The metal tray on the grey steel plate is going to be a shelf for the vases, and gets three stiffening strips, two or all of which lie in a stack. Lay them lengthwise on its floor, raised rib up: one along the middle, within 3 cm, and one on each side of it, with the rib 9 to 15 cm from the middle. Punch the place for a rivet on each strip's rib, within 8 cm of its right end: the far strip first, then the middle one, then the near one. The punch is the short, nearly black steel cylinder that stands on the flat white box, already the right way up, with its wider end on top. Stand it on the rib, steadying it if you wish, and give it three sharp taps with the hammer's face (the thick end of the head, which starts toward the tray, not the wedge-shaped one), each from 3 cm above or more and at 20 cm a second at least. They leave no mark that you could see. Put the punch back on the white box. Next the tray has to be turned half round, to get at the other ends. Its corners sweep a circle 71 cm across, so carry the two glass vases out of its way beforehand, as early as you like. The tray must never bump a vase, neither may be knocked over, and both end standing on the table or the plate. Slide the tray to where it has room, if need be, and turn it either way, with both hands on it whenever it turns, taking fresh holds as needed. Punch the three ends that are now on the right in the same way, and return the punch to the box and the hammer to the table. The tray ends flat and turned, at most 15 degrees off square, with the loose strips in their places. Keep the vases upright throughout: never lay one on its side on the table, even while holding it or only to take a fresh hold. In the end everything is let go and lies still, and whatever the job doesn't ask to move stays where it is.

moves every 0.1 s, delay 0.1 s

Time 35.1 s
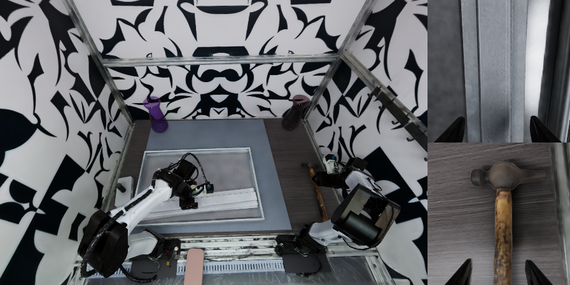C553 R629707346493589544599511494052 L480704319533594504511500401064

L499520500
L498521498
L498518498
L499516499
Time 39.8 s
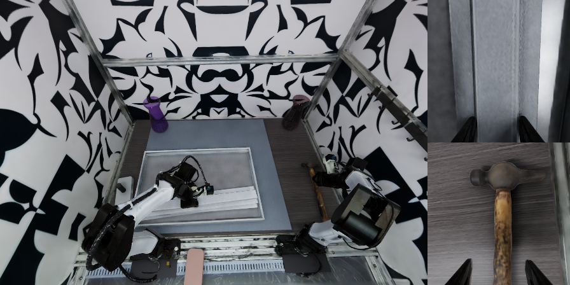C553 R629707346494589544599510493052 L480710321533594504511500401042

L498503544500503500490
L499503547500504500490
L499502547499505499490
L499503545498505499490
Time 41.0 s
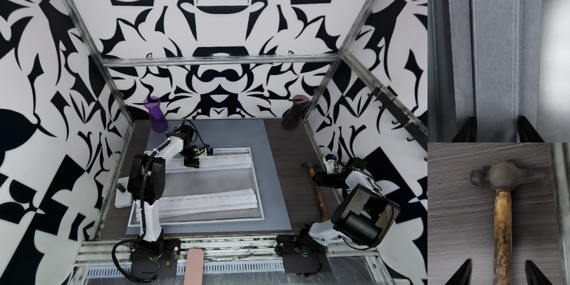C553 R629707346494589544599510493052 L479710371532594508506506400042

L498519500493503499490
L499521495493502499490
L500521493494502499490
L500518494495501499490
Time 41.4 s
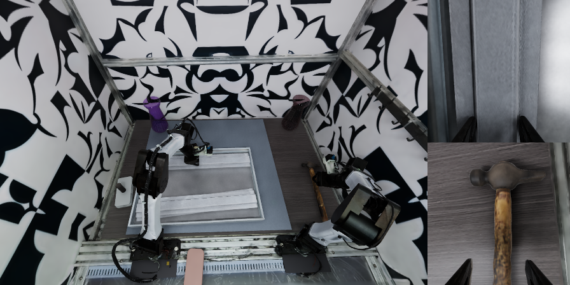C553 R629707346494589544599510493052 L478714375531595505504504400042

L500514494496501499490
L500512494496500499490
L500511493496500499490
L499511492496500499490
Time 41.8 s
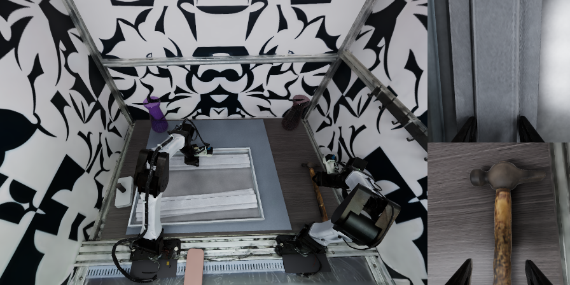C553 R629707346494589544599510493052 L478715375531595504504503400042

L499511492496500499490
L499511492495500499490
L499510492495500499490
L499508493496500499490
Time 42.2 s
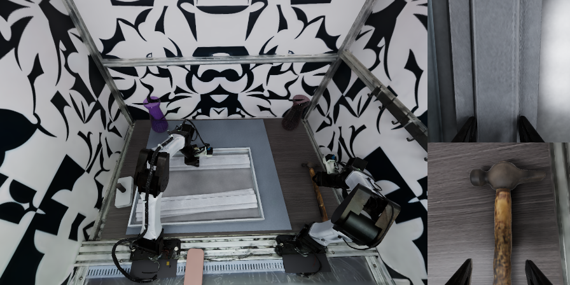C553 R629707346494589544599510493052 L478716375532595504504503400042

L499504495
L500501497
hold
hold
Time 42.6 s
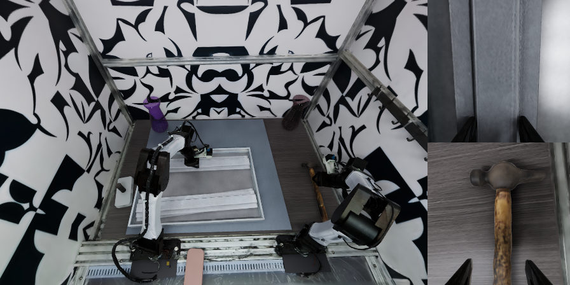C553 R629707346494589544599510493052 L478718374532595502504500400042

L500500499500501500520
L500500499500501500520
L500500499500501500515
hold
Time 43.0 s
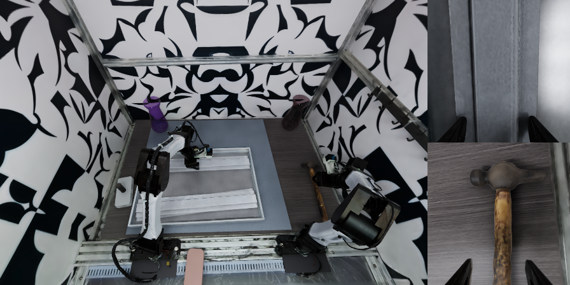C553 R629707346494589544599510493052 L478718374533594502504500400061

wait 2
L499492499
L499482499
L499470493500499502500
L500458489
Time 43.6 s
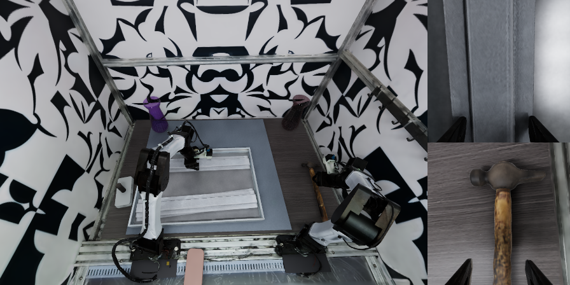C553 R629707346494589544599510493052 L478718373533594500503499400061

L501459467502499503500
L502463447503498504500
L503477426502498506500
L504487425502498507500
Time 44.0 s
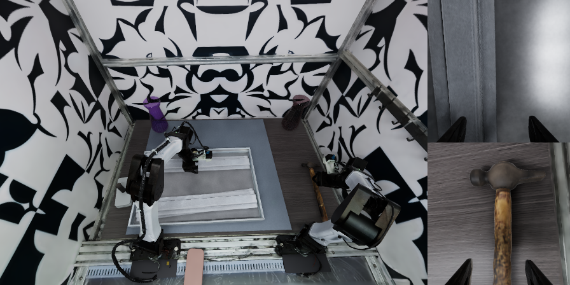C553 R629707346494589544599510493052 L478708359532595498503497400061

L503494430504496509500
L501497435505495510500
L500497443505494511500
L499497452505493511500
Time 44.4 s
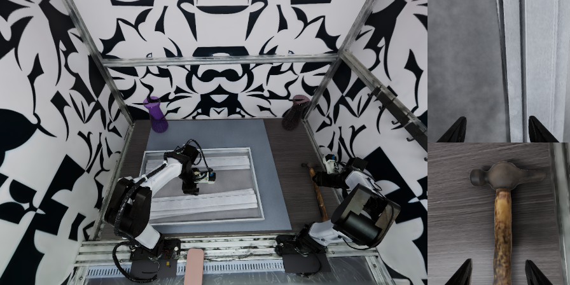C553 R629707346494589544599510493052 L480707334526596496501495400061

L498497470505492509500
L496498480504492507500
L495498493503493505500
L494498500503494504500
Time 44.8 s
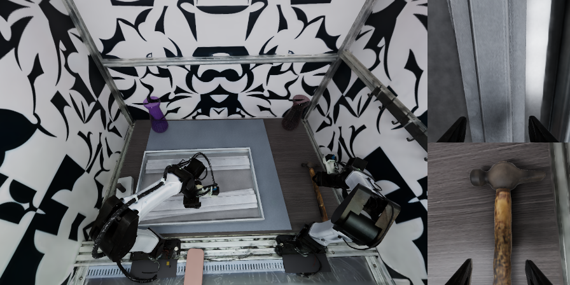C553 R629707346494589544599510493052 L481706319520598498503498400061

L495498503503496504500
L496498503503497503500
L496498502503498503500
L497497502503499503500
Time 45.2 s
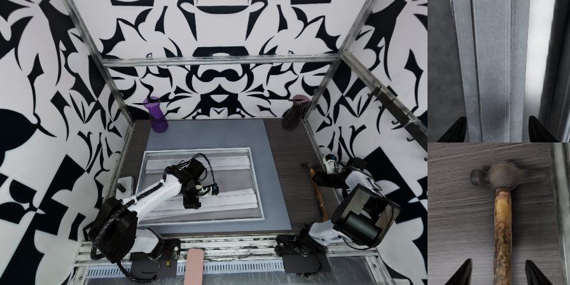C553 R629707346494589544599510493052 L481706318519598499506498400061

L497498502503499502500
L498498502
L498499501
hold
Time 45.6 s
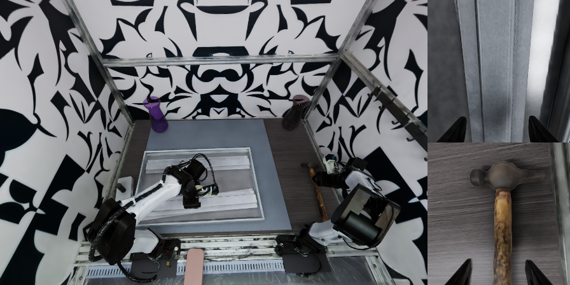C553 R629707346494589544599510493052 L480706319517599502507501400061

hold
hold
hold
L501506500
L501512500
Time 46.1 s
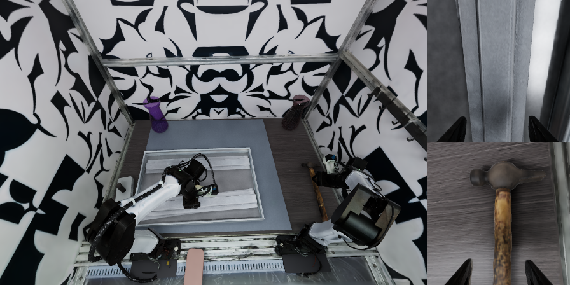C553 R629707346494589544599510493052 L480706319516599502508501400061

L501516500
L503516503
L504515505
L505514506
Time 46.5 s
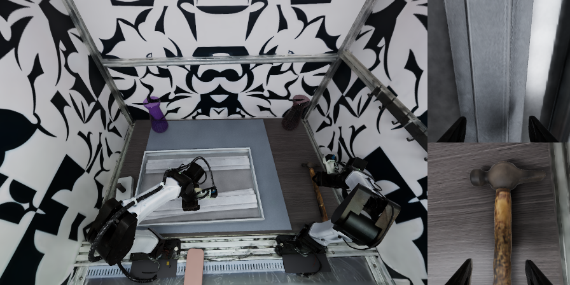C553 R629707346494589544599510493052 L478710317516599501508500400061

L504513505
L504511505
L504511504
L504511504
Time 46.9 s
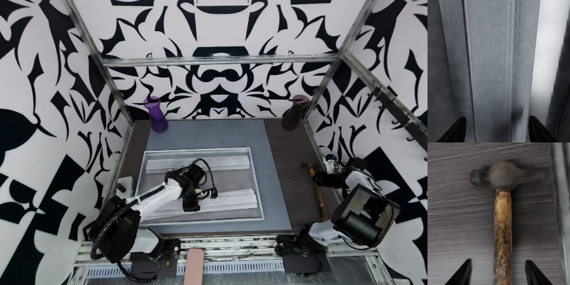C553 R629707346494589544599510493052 L479713318516599502508500400061

L503511503
L503508503
L503505503
L503504503
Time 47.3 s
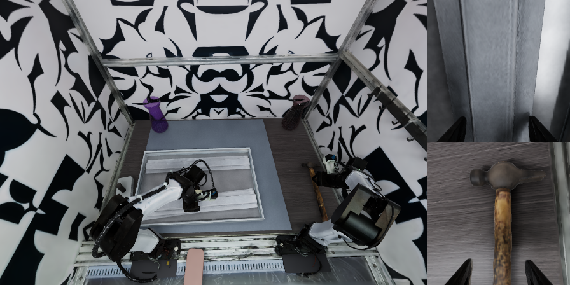C553 R629707346494589544599510493052 L479715318516599502508501400061

L503504503
L502503502
L502501501
hold
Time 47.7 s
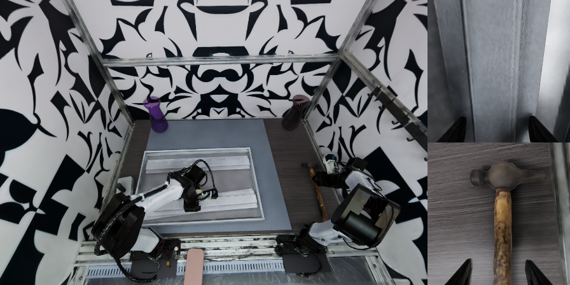C553 R629707346494589544599510493052 L479716318516599502508501400061

hold
L501500501499500500468
L501500501499500500468
L501500501500500500483
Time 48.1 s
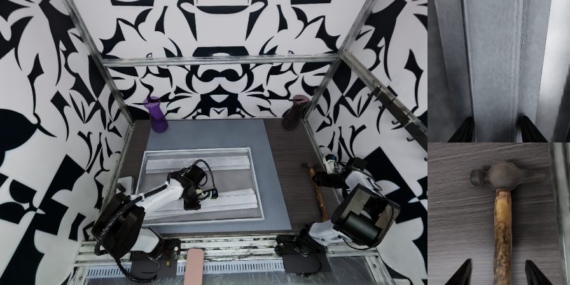C553 R629707346494589544599510493052 L479716319516599502508501400045

L500500500499500500488
L500500500499500500488
L500500499499500500488
L500499499
L500497499
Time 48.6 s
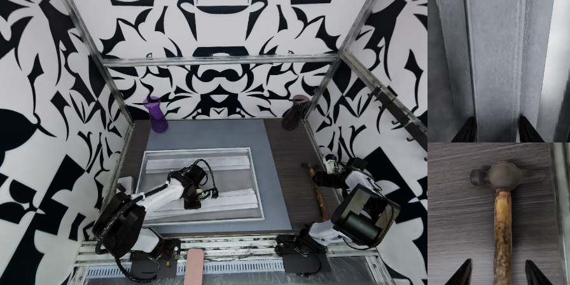C553 R629707346494589544599510493052 L480716319516599502508501400042

L500495499
L500492499
L500491499
L500490500
L501491501
L502492502
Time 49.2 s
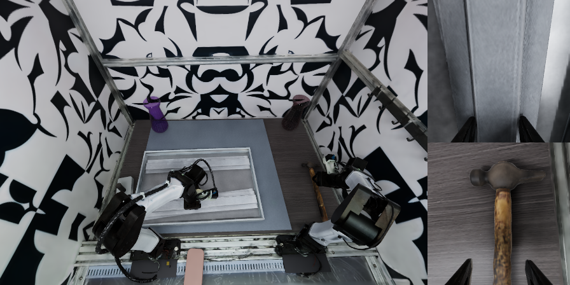C553 R629707346494589544599510493052 L479715318515599500508499400042

L502492502
L502492502
L502492502
L503493502
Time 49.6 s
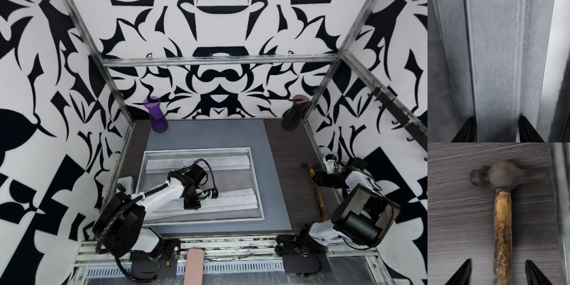C553 R629707346494589544599510493052 L479715318515599500508499400042

L502494502
L502495502
L502496501
L502498501
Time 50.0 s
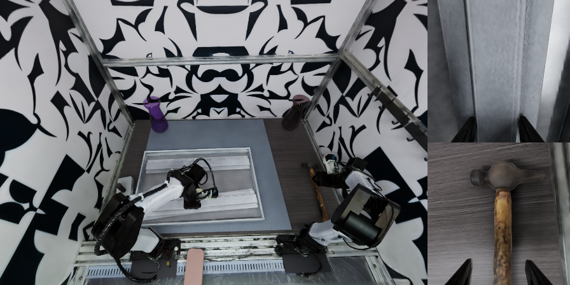C553 R629707346494589544599510493052 L479714318516599501508500400042

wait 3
L500500505
L500500509
L499501520500501500490
L497503528
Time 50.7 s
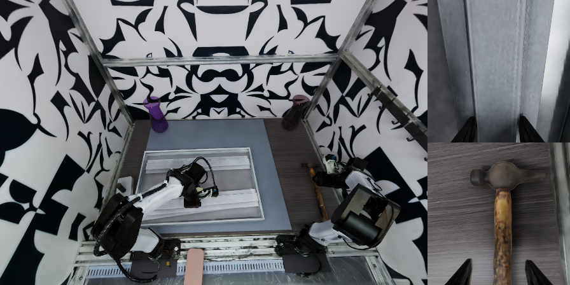C553 R629707346494589544599510493052 L480712320517599502508501400042

L496506535499502502490
L496506537499503502490
L496505537499504502490
L496505537499504502490
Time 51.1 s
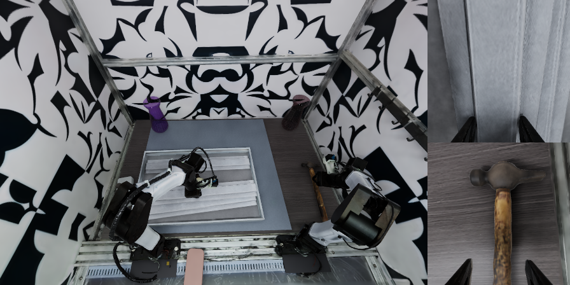C553 R629707346494589544599510493052 L480712332517599503508502400042

L495506533498504502490
L495508529497504502490
L495513518497503502490
L496518509497503501490
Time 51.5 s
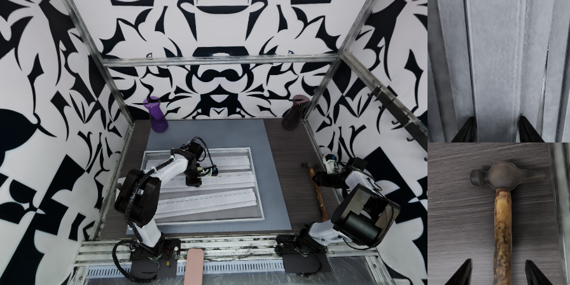C553 R629707346494589544599510493052 L480712345516599504506503400042

L496519500496502501490
L497518499497501501490
L497515499
L498512499
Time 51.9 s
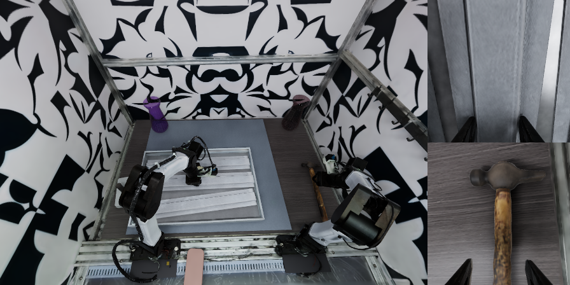C553 R629707346494589544599510493052 L479715347516599502504501400042

L497512498
L497512497
L497512497
L497512496
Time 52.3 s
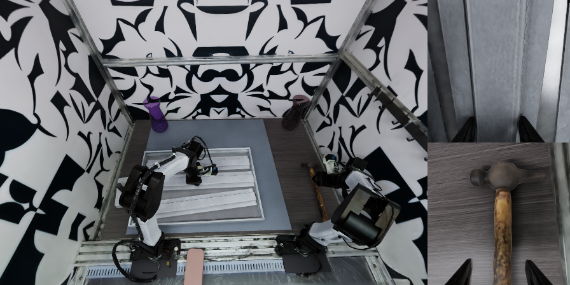C553 R629707346494589544599510493052 L479715347516599502504502400042

L497510496
L497507496
L498503498
L499501499
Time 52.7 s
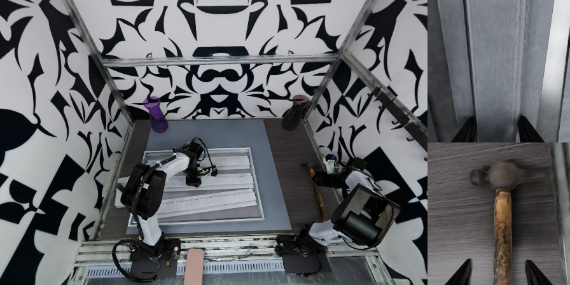C553 R629707346494589544599510493052 L479717346515599501504500400042

hold
hold
L500501499500500500520
L500501499500500500520
L499501499500500500515
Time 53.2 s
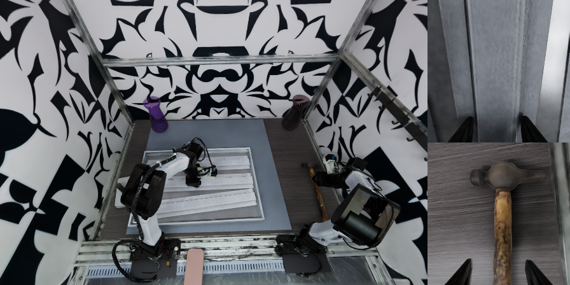C553 R629707346494589544599510493052 L479717347515599501504500400054

hold
hold
hold
L500493500
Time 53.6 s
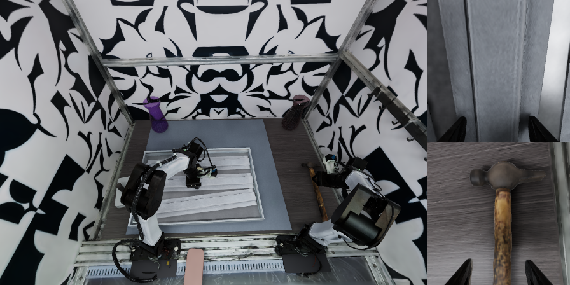C553 R629707346494589544599510493052 L479718346516599501504500400061

L500486500
L500472499
L500458499
L502459485502498499500
L502467468501496499500
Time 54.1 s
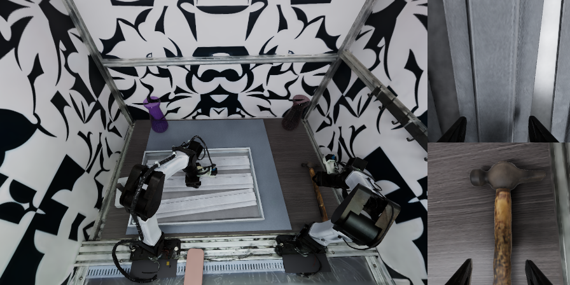C553 R629707346494589544599510493052 L479715346515599499504499400061

L501484447499495500500
L503498435498494501500
L503502440498494501500
L503500454501493500500
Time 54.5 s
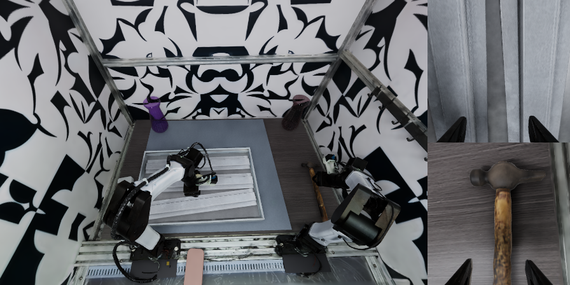C553 R629707346494589544599510493052 L479708329516599500506499400061

L503497474502492500500
L502497484503493500500
L501497495503494501500
L500498500503496501500
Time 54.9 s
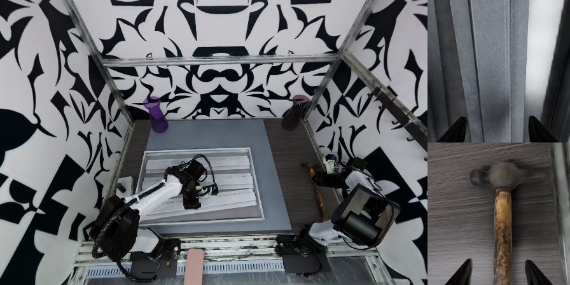C553 R629707346494589544599510493052 L480709318517599499510497401061

L499497503503497501500
L499497504503498501500
L499497503503498501500
L499497503503498501500
